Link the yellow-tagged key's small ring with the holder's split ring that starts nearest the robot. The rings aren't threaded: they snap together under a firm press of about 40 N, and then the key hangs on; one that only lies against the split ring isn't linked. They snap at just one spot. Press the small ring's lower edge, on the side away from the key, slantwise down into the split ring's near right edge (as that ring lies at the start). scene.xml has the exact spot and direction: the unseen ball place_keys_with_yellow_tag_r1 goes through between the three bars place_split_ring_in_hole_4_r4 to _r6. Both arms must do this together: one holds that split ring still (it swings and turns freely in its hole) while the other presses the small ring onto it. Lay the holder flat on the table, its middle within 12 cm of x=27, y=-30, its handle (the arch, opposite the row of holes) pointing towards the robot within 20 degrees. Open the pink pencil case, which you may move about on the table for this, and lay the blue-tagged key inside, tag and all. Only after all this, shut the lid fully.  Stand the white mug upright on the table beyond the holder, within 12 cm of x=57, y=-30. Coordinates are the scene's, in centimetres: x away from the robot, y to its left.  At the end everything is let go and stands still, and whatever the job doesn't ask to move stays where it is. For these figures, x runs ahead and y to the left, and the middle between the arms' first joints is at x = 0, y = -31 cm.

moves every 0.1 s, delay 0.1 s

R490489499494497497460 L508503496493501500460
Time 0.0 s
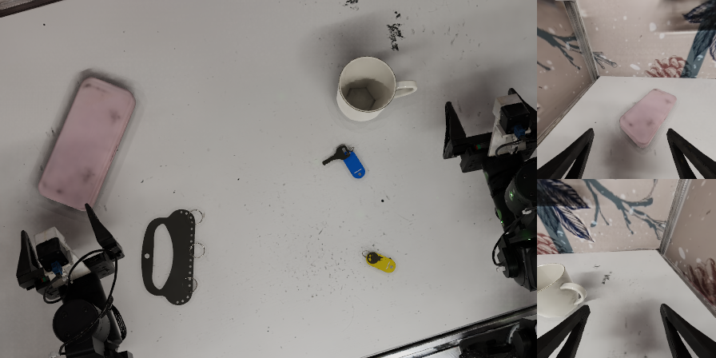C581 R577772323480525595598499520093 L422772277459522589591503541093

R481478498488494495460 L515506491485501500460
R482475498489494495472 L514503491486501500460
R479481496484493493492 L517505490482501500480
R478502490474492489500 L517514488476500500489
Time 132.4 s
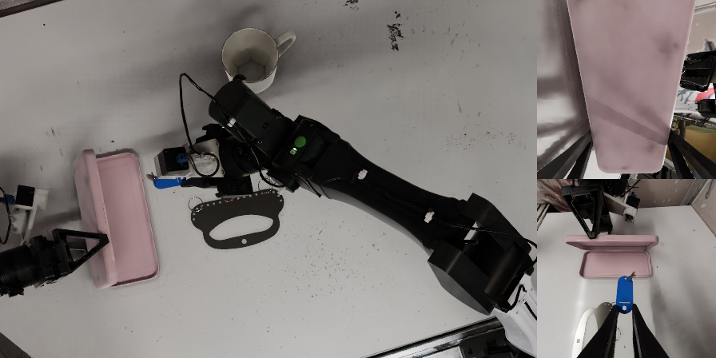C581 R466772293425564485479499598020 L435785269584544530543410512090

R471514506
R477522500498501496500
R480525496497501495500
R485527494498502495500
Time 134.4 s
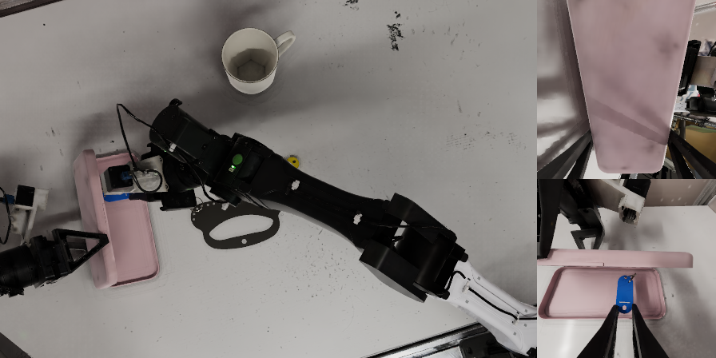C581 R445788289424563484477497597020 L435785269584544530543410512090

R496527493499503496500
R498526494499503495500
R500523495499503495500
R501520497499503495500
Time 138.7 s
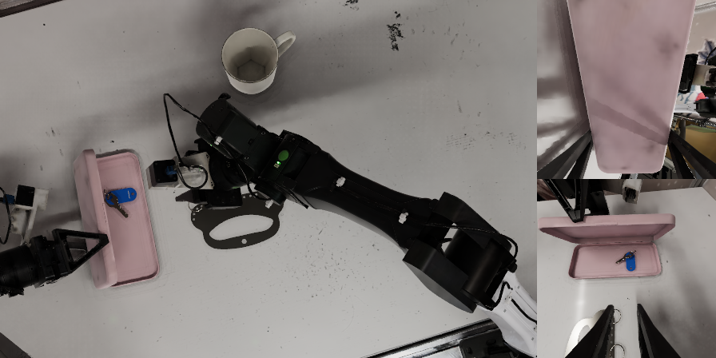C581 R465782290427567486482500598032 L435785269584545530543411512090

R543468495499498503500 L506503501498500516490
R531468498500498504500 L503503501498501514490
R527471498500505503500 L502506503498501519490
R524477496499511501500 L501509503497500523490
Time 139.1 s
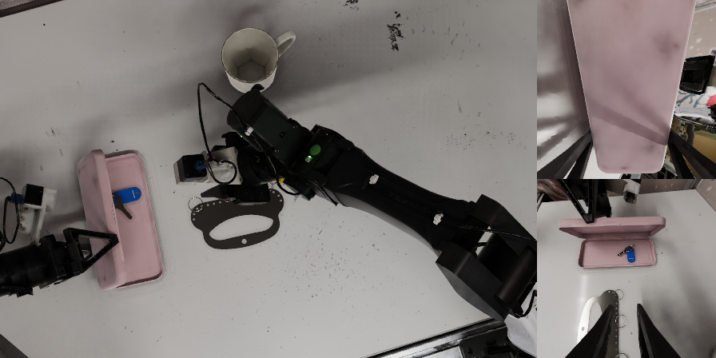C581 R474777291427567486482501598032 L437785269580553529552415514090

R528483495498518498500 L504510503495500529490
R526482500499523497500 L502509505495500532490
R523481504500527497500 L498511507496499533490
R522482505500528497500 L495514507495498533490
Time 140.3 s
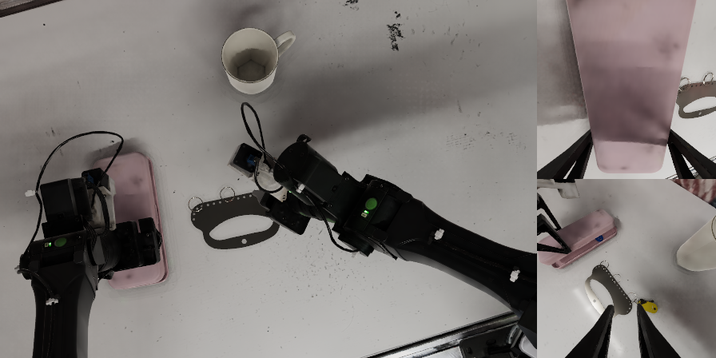C581 R496774291444579526546503589032 L446792270518598512596480518090

R527496502500523496500 L485511502499495521490
R522496501500518498500 L485509502499495516490
R519495501500515498500 L486507502500496512490
R518494500500514499500 L487506503501496509490
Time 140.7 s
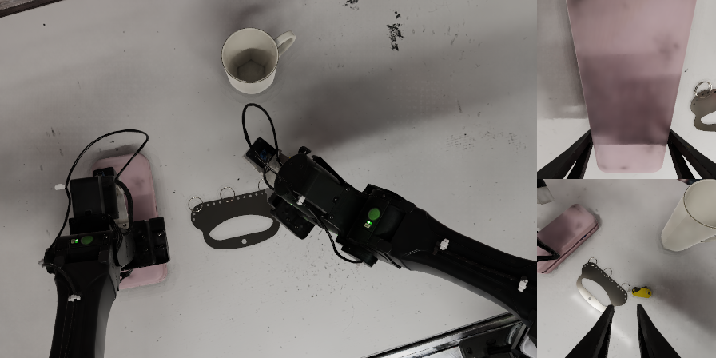C581 R502774291454582535562501579032 L445794270503599510598495520090

R518493500501514499500 L489506503501497507490
R518492499501514499500 L491505504501498506490
R518492499501513499500 L491505504501498506490
R516493500501511500500 L493504504501499505490
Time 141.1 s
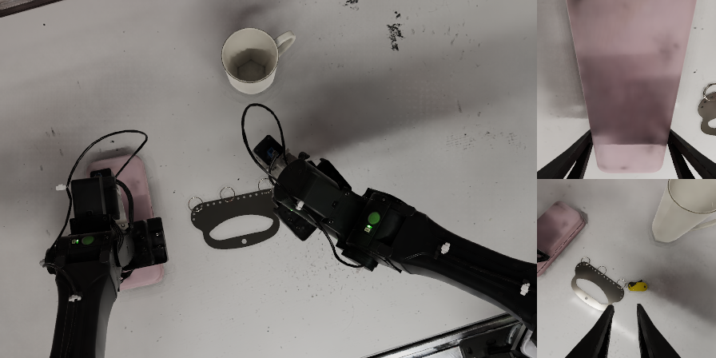C581 R504775291459583538569500573032 L444795269500600510598498521090

R513493500501508500500 L495503504501500503490
R510492500502506501500 L498502503
R509492499502505501500 L499501502
R507492499502504501500
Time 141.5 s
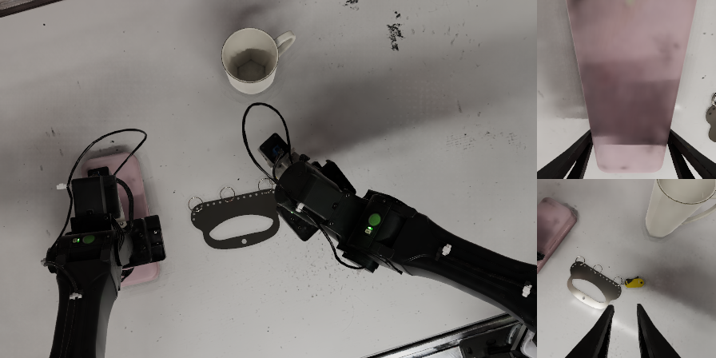C581 R506775291463584539572500569032 L443795270497599511598501522090

R507492499502503501500
R506493499502503501500
R505497500
R502500500
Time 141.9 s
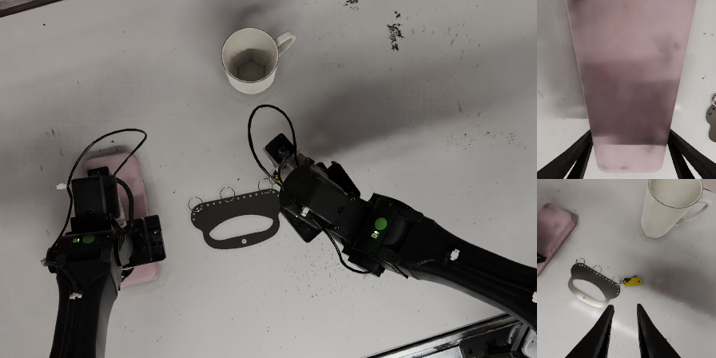C581 R508773291463583542574500567032 L443795270497599511598501522090

R501502500
hold
hold
hold
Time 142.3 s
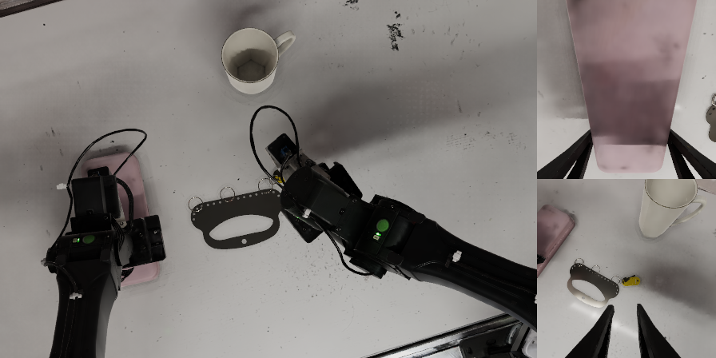C581 R508772291463583543575499566032 L443795270497599511598501522090

L500501500500500500514
hold
hold
L501498501
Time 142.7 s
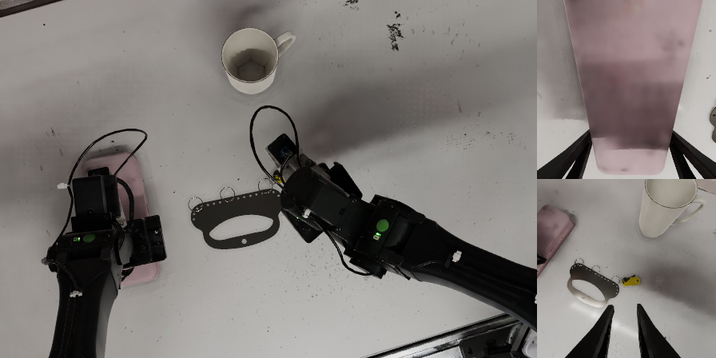C581 R508772291463583543575499566032 L442797270497600509598501522092

L501495502
L501495502
L501495502
L501495502
L501496502
L501496502
L501496502
L501496501
L500497501
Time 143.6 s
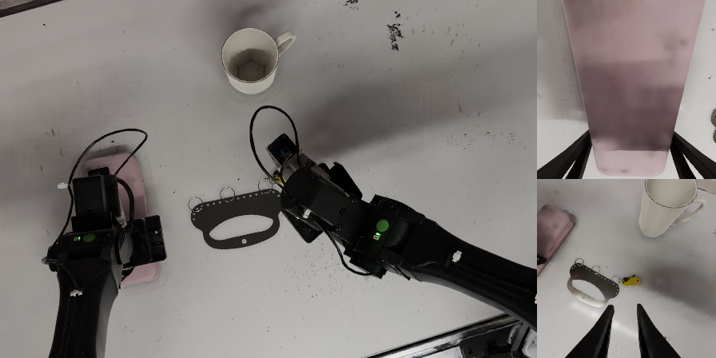C581 R508772291463583543575499566032 L442796270496599510598501522092

hold
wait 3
L500491500
L501480500
L501468498
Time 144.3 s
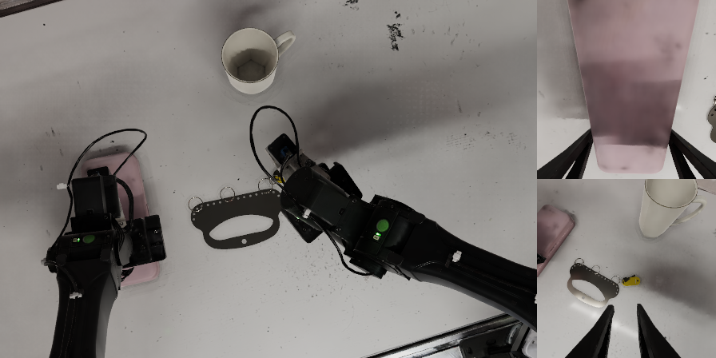C581 R508772291463583543575499566032 L442795270496599510598501522092

L501460497
L501453491
L501449484
L501464485497500500500
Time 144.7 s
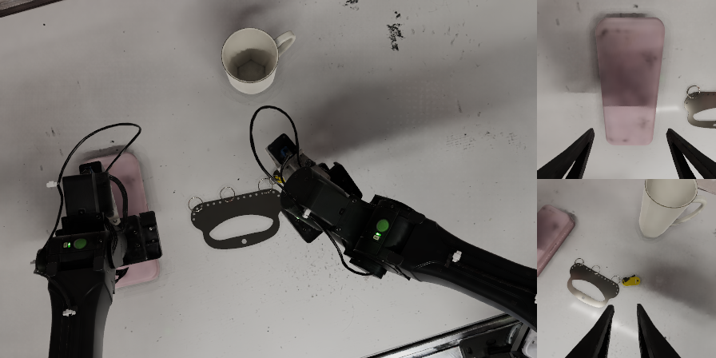C581 R508772291463583543575499566032 L442783271496599514597501522092

L501481487496500500500
L500497489495500500500
L500503492495500500500
L500502495497500500500
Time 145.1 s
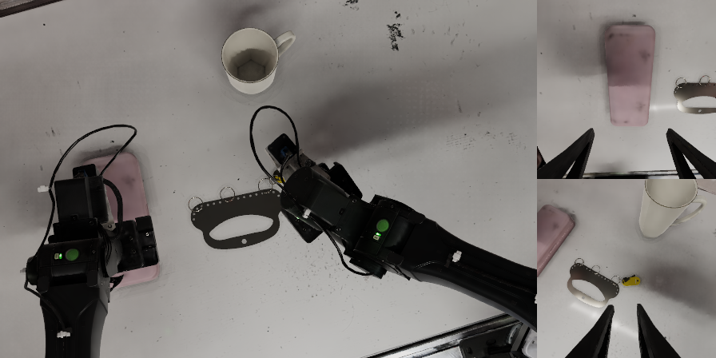C581 R508772291463583543575499566032 L443775268496599514597501522092

L500502497
L500502498
hold
hold
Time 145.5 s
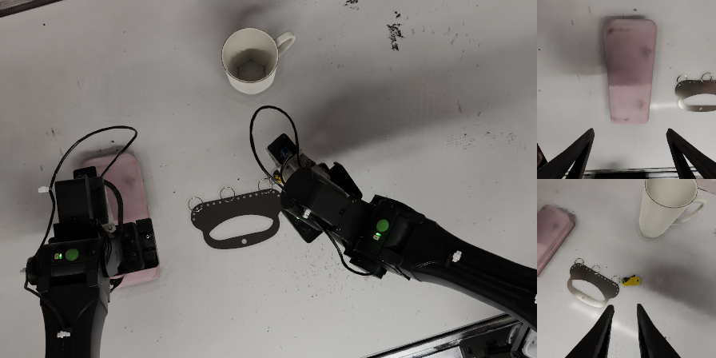C581 R508772291463583543575499566032 L443775267496599512597501522092

hold
hold
hold
hold
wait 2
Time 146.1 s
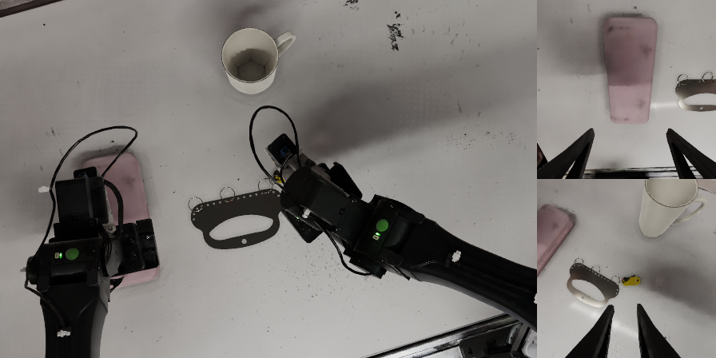C581 R508773291463583543575499566032 L443776267496599511597501522092

hold
hold
hold
hold
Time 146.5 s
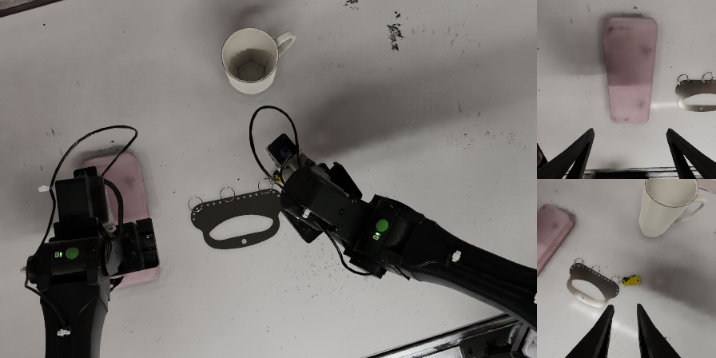C581 R508773291463583542575499566032 L443776267496599511597501522092

hold
hold
hold
hold
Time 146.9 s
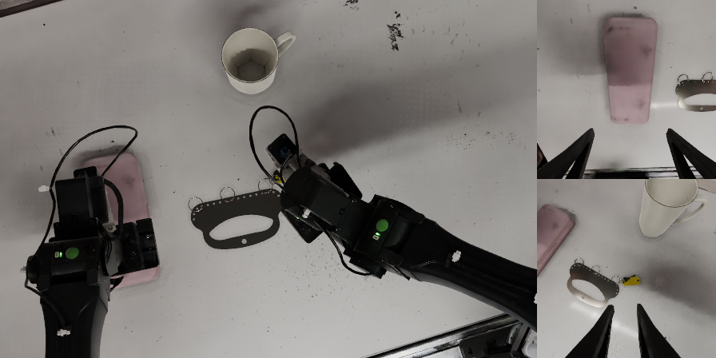C581 R508773291463583542575499566032 L443776267496599511597501522092

done
